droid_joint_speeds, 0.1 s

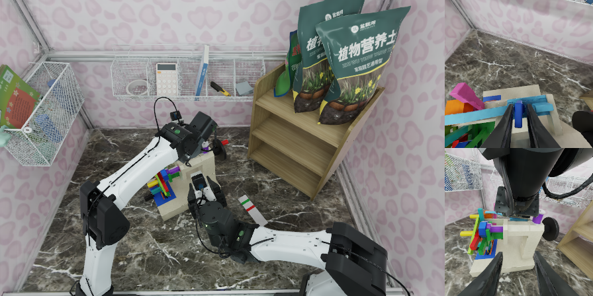R joints 65 83 44 29 44 1, 283 14 231, 93 34 -14, 36 -93 11, 49. L joints -39 121 122 -67 -38 -53, 438 82 219, 63 27 -72, 38 -92 -1, 19. Camera -122 -55 879, 64 0 -77, -1 -100 -1

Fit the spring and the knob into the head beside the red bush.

[0.00, 0.00, 0.00, 0.00, 0.00, 0.00, 0.48, 0.00, 0.03, 0.05, -0.04, 0.01, 0.00, 0.79]
